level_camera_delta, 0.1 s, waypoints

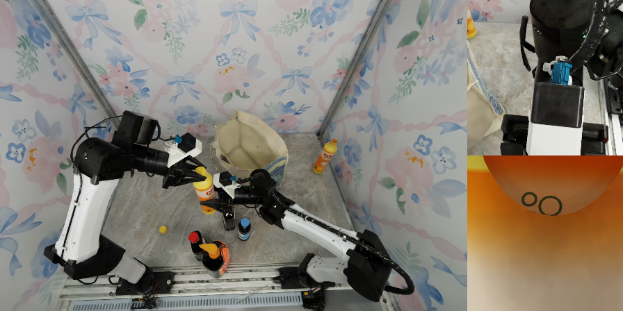R -93 589 291, -100 4 3, 3 1 100, 48. L -92 460 293, 86 51 5, 7 -2 -100, 31. Camera 918, -1 80 61, 100 1 0

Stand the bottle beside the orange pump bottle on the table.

R500500500500501500455 L500500500501501500469
